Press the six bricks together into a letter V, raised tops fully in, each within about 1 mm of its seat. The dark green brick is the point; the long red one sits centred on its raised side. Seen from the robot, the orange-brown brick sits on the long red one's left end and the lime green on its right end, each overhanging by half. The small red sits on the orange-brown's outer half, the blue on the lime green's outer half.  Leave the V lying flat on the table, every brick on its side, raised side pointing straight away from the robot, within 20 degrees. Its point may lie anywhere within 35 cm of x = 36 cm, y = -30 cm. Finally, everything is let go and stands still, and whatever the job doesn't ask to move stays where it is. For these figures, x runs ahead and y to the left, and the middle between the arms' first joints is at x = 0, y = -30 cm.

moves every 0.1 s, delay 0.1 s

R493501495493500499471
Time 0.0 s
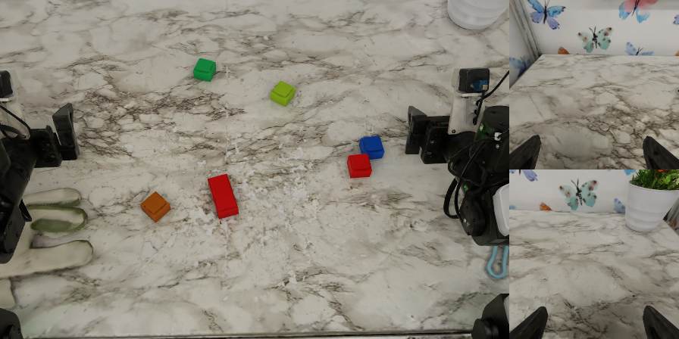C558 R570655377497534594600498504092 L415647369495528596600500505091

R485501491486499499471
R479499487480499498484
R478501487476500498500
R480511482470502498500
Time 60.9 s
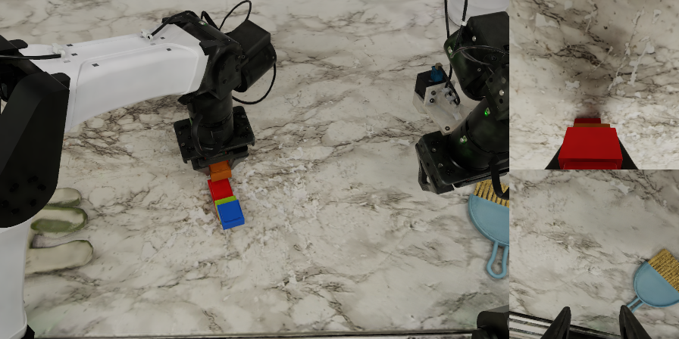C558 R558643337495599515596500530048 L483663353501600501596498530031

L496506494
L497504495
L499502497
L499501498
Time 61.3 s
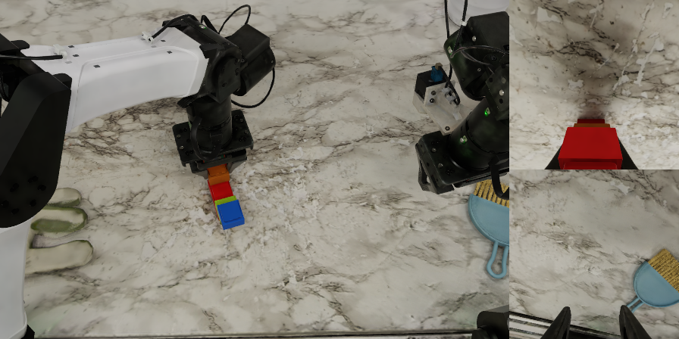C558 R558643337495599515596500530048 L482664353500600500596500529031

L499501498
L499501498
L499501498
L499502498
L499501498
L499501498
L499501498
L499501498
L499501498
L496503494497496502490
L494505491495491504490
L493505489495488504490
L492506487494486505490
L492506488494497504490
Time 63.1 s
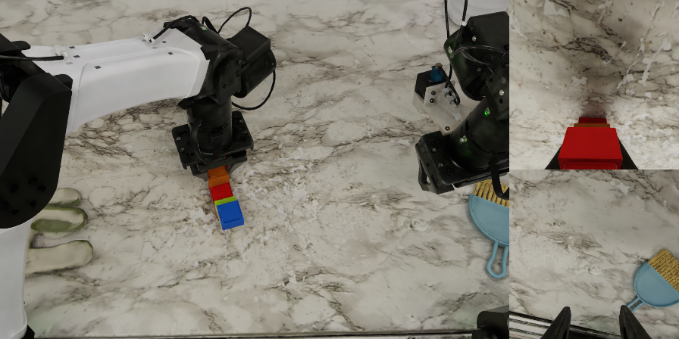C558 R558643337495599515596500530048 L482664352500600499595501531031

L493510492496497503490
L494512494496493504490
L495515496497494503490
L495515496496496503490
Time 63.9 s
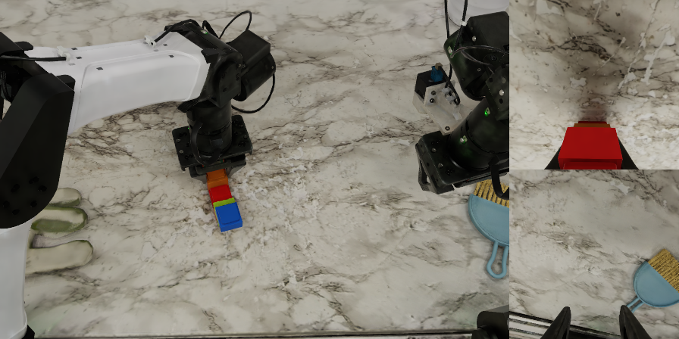C558 R558643337495599515596500530048 L482665351499600499596501529031

L501502503
L501502503
L501502503
L501502503
L501502503
L501502503
L501502503
L501502503
L501502503
L501502503
L501502503
L501502503500498500531
L501502503500498500531
L501501503500499500521
L501498504
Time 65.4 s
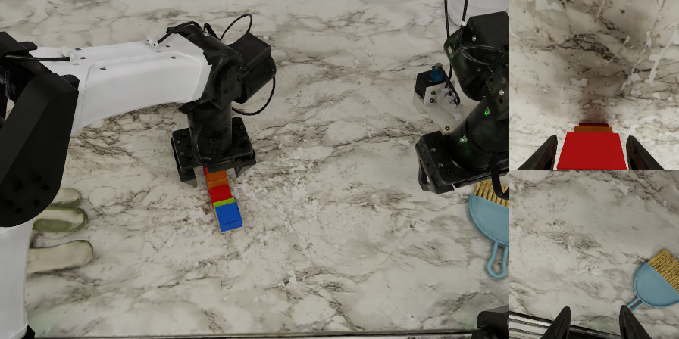C558 R558643337495599515596500530048 L481666351498600498596502529060

L502496504
L502496504
L502485504
L502474504
L501457506504503500500
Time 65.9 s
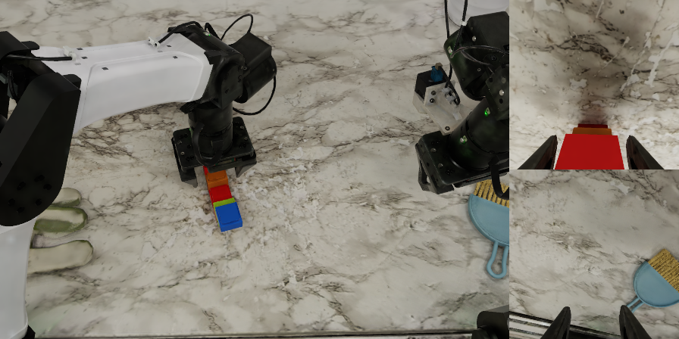C558 R558643337495599515596500530048 L482665352499600498596502529061

L497445506505506501500
L492455518508509502500
L487468530510512503500
L484482539512514504500
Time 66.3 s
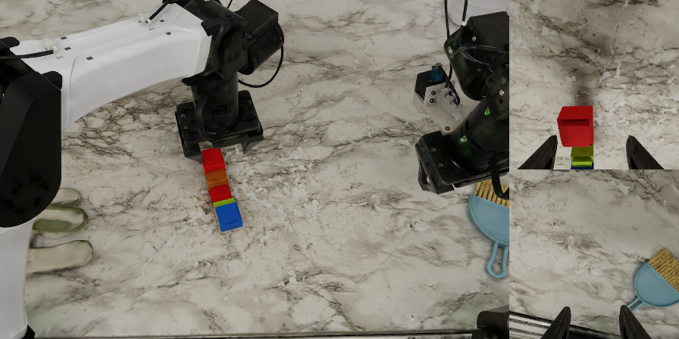C558 R558643337495599515596500530048 L484655355500600502596499527061

L484490531509511505500
L487496534509512505500
L490500539510514504500
L491500548512516503500
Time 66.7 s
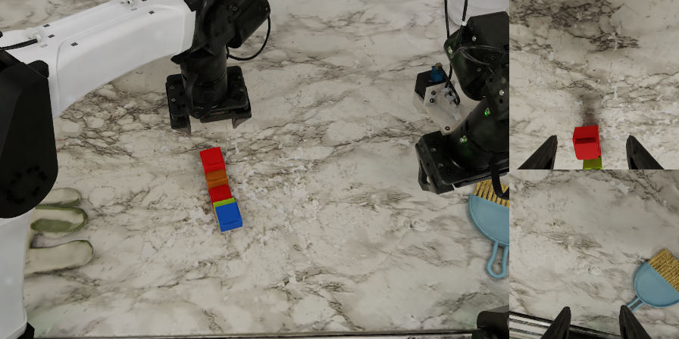C558 R558643337495599515596500530048 L480651365499599511599499517061

L492498540511512503500
L493496542512512502500
L495495543512514502500
L494496551514515501500
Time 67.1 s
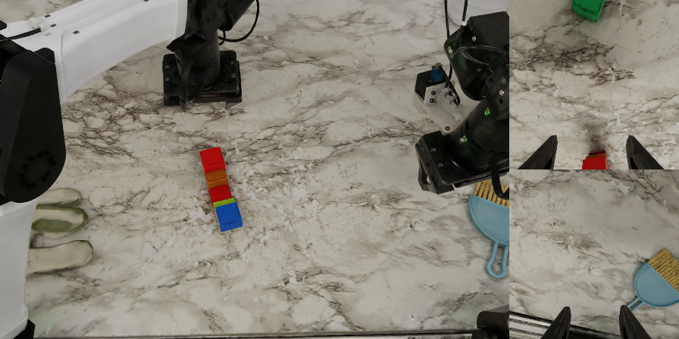C558 R558643337495599515596500530048 L478652375499598518600500508061

L494497541512512502500
L493498542512512501500
L495498545513513501500
L496499553515515500500
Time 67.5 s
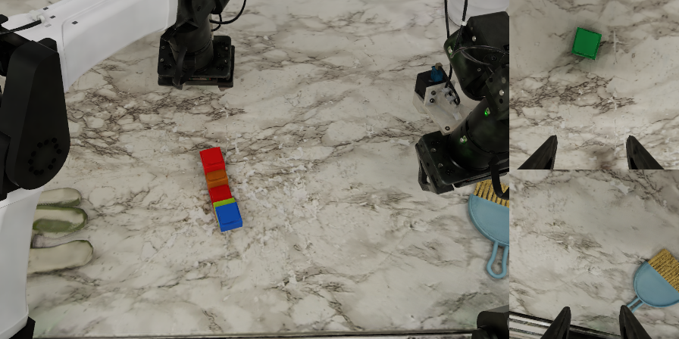C558 R558643337495599515596500530048 L475653387501596526600500496061

L496498542512512500500
L497503538512512499500
L500505534511512498500
L502508534511512498500
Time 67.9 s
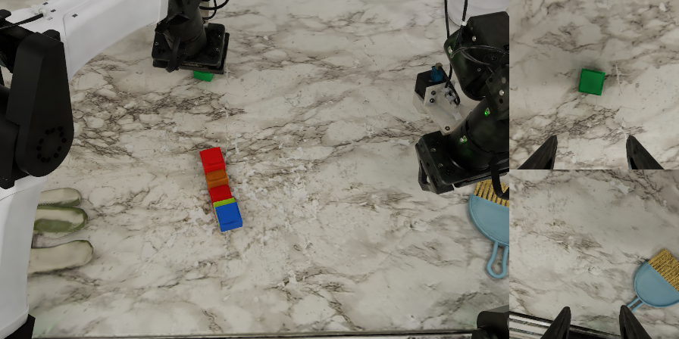C558 R558643337495599515596500530048 L473654398504594535599501486061

L500511531510511498500
L500511526508509499500
L501510520508508499500
L502509514507507499500
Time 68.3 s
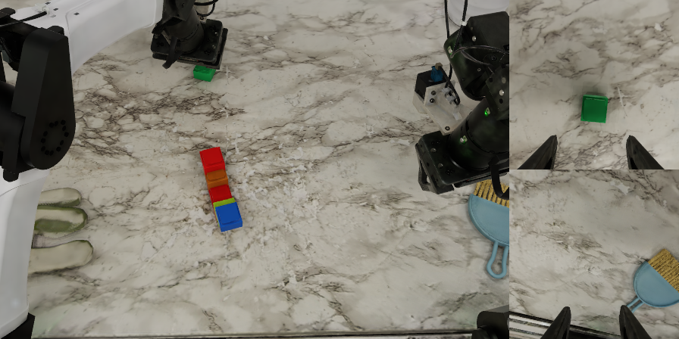C558 R558643337495599515596500530048 L472657405508591541598501479061

L502510511506507499500
L502509510506506498500
L501507511506505498500
L501507510506505498500
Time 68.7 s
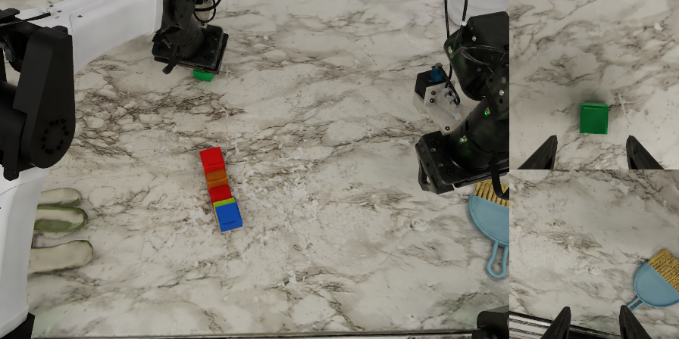C558 R558643337495599515596500530048 L473661407511590543597501474061

L501504510505504498500
L501502509505504499500
L501500508504503499500
L501501506503502499500
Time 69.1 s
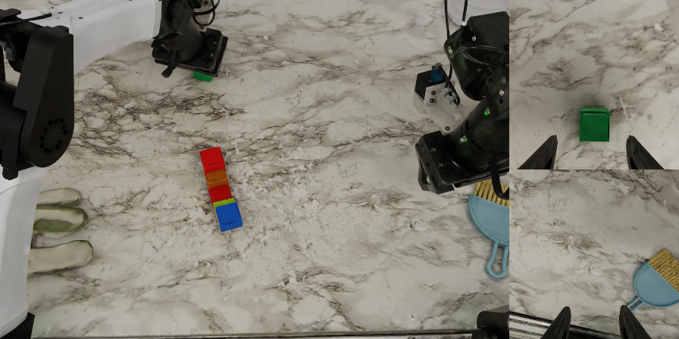C558 R558643337495599515596500530048 L473662408513589544596500472061

L500501505503502500500
L500501505502502500500
L499501505
L499501504
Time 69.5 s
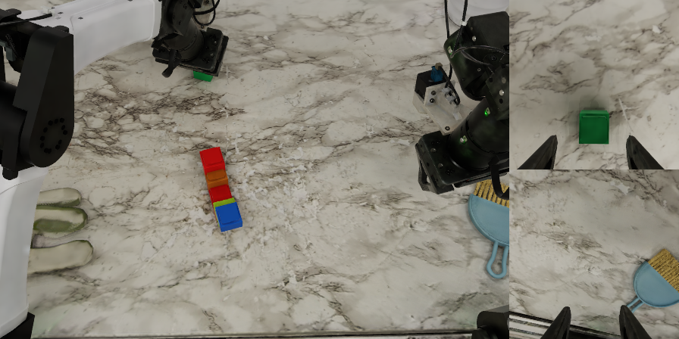C558 R558643337495599515596500530048 L473662408513588545596500471061

L499501503
L500501502
hold
hold
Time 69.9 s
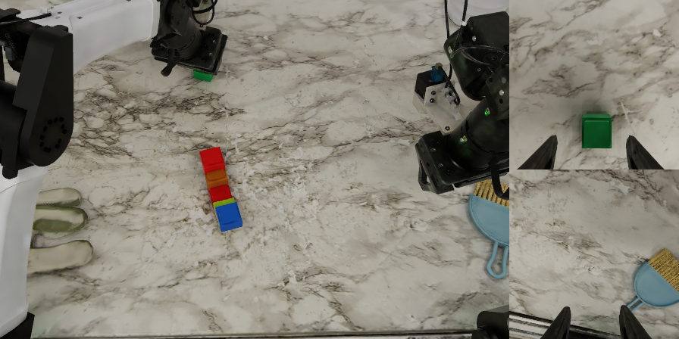C558 R558643337495599515596500530048 L473662409514588546595501470061

hold
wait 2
L501505500
L502510500
L503513500
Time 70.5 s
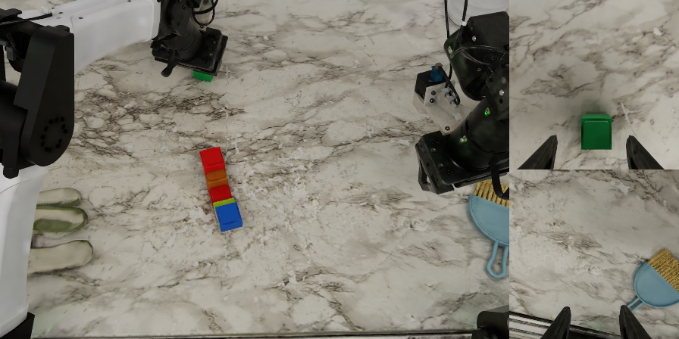C558 R558643337495599515596500530048 L473663409514588546595501470061

L503514500
L504512500
L504508501
L503507501
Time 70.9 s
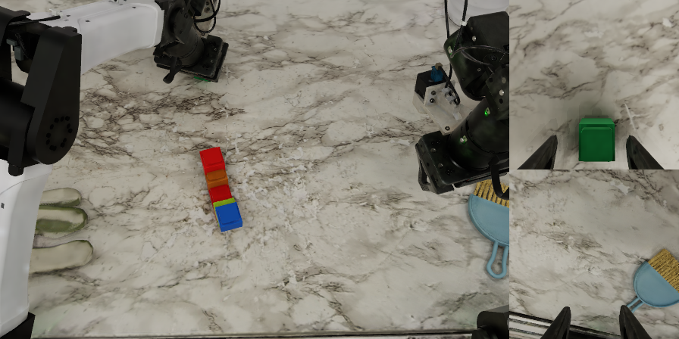C558 R558643337495599515596500530048 L473667409514588546595501470061

L503507502
L502507502
L502505501
L502502500
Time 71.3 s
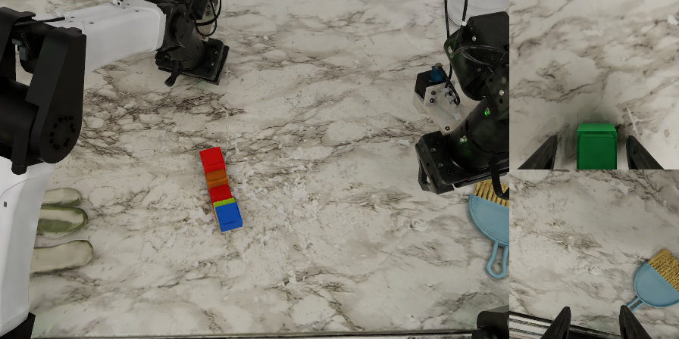C558 R558643337495599515596500530048 L473670410514588546595501470061

L502500500
hold
hold
hold
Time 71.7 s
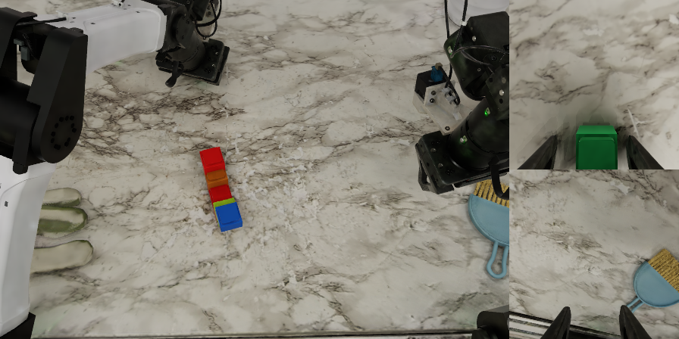C558 R558643337495599515596500530048 L473670410514588546595501470061

hold
L501499499501499500460
L501499500501499500460
L501498500500499499477
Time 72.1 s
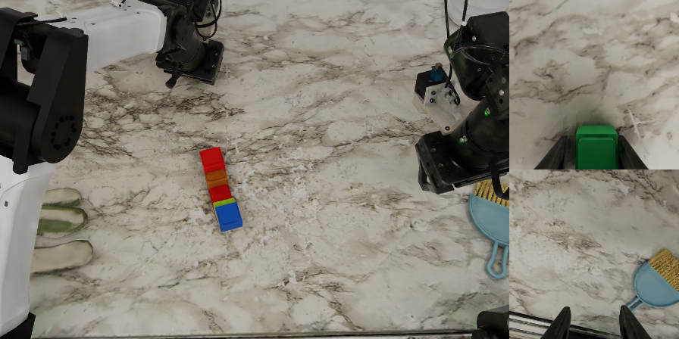C558 R558643337495599515596500530048 L473670410514588546595501470037

L501498499500499499489
L501498499500500500489
L500498500500500500489
L500487498
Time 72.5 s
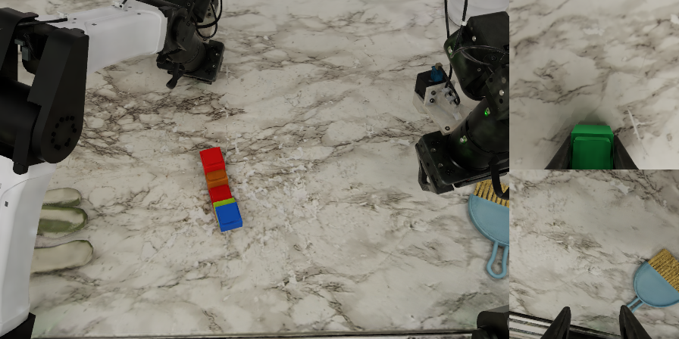C558 R558643337495599515596500530048 L473670410514588546596501471031

L499477497
L494476483
L489475470
L486474462
L487474465504500498490
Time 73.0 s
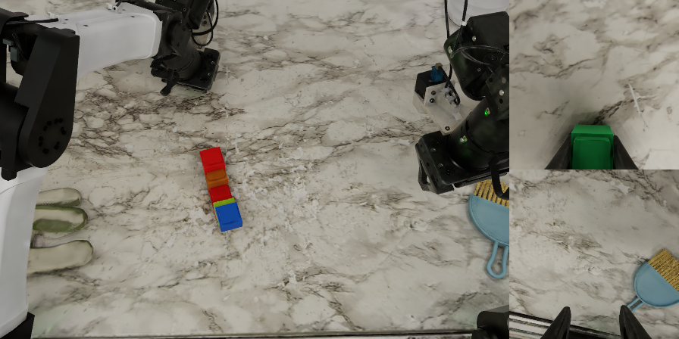C558 R558643337495599515596500530048 L471670404512590543596501471031

L489476469506500497490
L489480469506500497490
L494482481506500497490
L495485484507499497490
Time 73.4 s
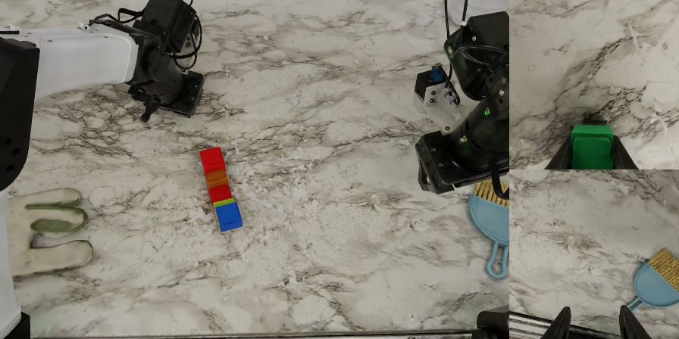C558 R558643337495599515596500530048 L466668388512590541595501470031

L495487487507499497490
L493490482505499498490
L494489486506500498490
L496487492506500498490
